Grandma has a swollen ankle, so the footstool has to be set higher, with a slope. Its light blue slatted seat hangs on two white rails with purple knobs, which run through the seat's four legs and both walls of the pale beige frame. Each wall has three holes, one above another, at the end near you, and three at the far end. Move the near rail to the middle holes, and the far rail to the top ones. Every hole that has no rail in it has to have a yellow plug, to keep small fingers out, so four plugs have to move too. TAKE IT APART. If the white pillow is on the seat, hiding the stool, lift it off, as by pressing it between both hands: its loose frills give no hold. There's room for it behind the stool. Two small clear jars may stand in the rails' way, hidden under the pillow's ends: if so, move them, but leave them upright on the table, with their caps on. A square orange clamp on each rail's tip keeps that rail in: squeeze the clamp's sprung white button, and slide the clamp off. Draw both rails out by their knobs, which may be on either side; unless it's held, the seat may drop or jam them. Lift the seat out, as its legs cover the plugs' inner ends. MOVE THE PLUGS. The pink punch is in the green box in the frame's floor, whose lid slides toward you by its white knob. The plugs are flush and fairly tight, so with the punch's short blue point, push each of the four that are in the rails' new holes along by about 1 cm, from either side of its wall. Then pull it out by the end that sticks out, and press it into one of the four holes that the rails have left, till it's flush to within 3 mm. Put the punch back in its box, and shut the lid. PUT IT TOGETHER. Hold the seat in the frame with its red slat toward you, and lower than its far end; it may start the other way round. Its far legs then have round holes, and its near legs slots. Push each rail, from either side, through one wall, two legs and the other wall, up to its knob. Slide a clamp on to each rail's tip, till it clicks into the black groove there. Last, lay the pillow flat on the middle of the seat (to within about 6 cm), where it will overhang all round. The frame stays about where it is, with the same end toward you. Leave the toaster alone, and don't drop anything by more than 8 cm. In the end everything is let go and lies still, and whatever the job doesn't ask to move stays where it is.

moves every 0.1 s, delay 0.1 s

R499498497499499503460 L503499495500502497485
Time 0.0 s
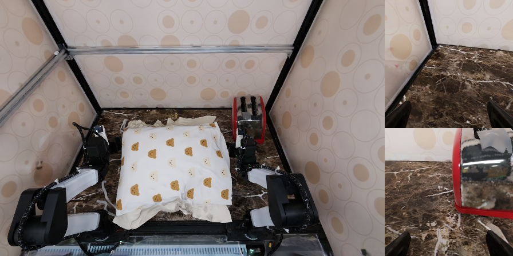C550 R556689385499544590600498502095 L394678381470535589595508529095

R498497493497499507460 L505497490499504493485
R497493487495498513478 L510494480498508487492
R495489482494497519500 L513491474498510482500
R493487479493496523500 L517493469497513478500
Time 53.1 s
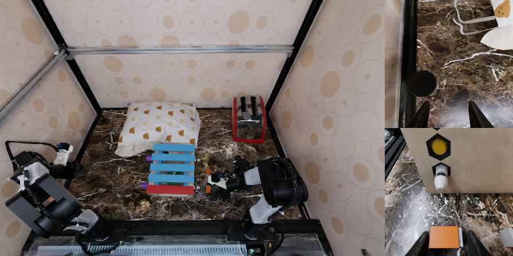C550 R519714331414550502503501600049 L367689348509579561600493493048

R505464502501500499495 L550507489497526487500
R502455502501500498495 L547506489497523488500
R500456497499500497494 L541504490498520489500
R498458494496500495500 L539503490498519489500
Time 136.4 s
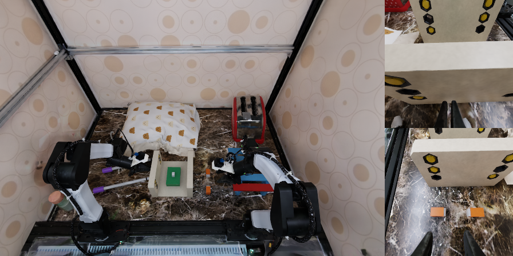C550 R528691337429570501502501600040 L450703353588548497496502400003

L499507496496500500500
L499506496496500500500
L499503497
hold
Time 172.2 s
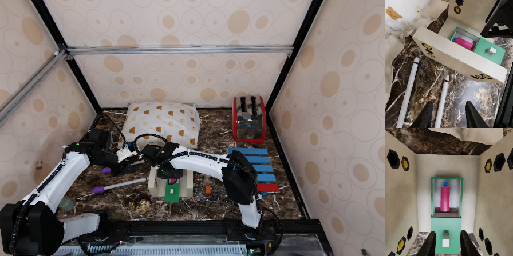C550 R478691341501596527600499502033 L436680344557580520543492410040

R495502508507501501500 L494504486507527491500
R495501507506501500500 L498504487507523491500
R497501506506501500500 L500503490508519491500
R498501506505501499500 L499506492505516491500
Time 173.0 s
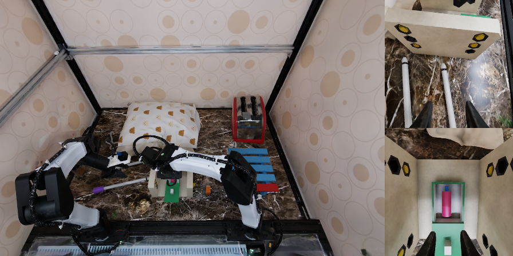C550 R477692342501595532600499500033 L426689341565576503507498400040

L505499493501505493500
L504501492499504493500
L503502492499504493500
L503503492499504493500
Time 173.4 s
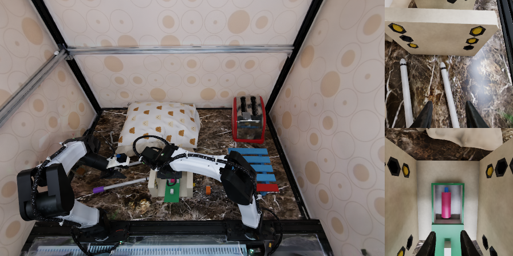C550 R477692342501594533600499500033 L425690341566575501502500400040

L504500492498503493500
L506498492498502493500
L506496492498500494500
L507495492497500494500
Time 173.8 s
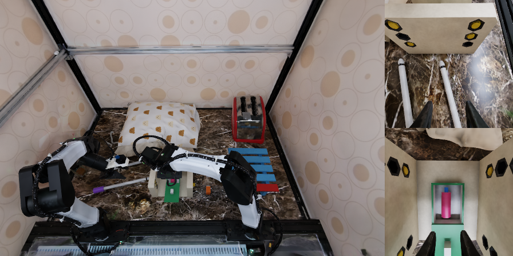C550 R477692342501594533600499500033 L424692341567574500498501400040

L507495492497499494500
L507495492497499494500
L506496493497499494500
L505497494498499496500
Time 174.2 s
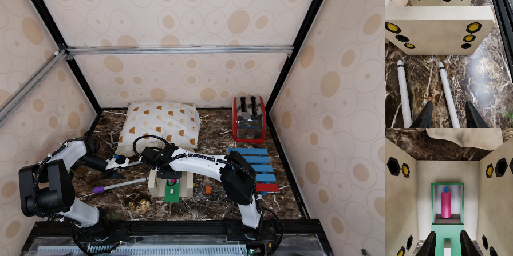C550 R477693342501594533600499500033 L425691340568573499498500400040

L503498496499500497500
L502499498
hold
hold
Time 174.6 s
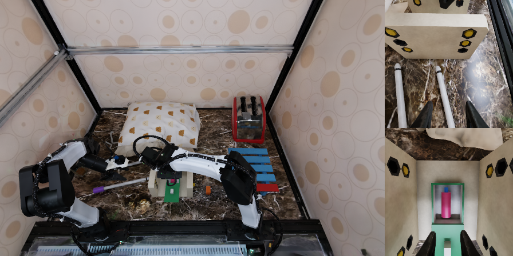C550 R477693342501594533600499500033 L426691339571570498499499400040

hold
hold
R499509505501500500500
R499517509503501500500
R498528516506501500500
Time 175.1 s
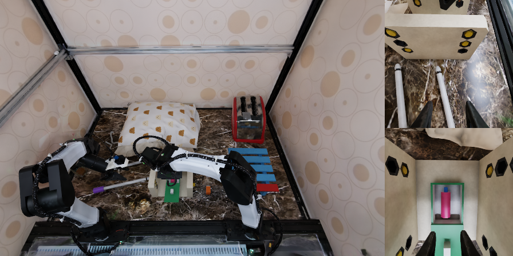C550 R477693342501594533600498500033 L426691339571570498498499400040

R496531522508502501500
R494524523509502502500
R493518523509502503500
R494512521508501503500
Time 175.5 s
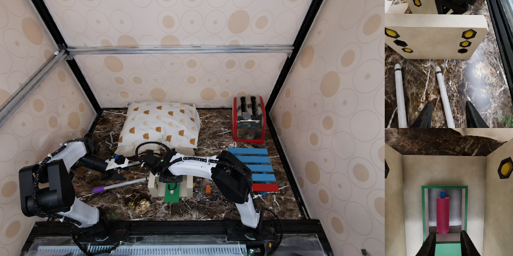C550 R478704344504594535600496500033 L426691339571570498498499400040

R496508517507501502500
R497508514505501502500
R498508512505501501500
R499508511504501501500
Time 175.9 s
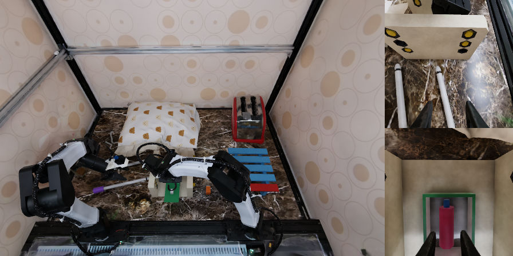C550 R477708346502593538600498499033 L426691339571570498498499400040

R500507511504501500500
R500506510504501500500
R500506510504501501500
R501507510503501500500
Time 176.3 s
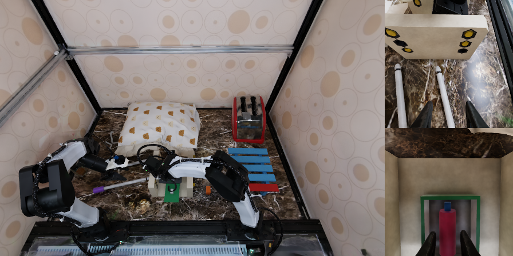C550 R476711346502592538600498499033 L426691339571570498498499400040

R501507509503501500500
R500504510503501500500
R500501509503501500500
R500499509503501501500
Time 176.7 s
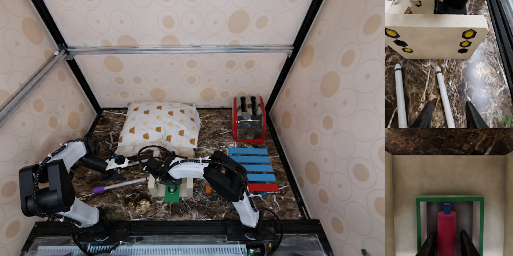C550 R476713346502592538600498499033 L426691339571570498498499400040

R501499509503501500500
R500499509503501500500
R500498509503501500500
R500498508503500500500
R500498506
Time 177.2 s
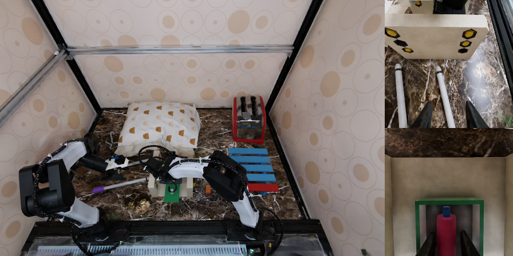C550 R477713347502592539600498499033 L426691339571570498498499400040

R499498504
R500499502
hold
hold
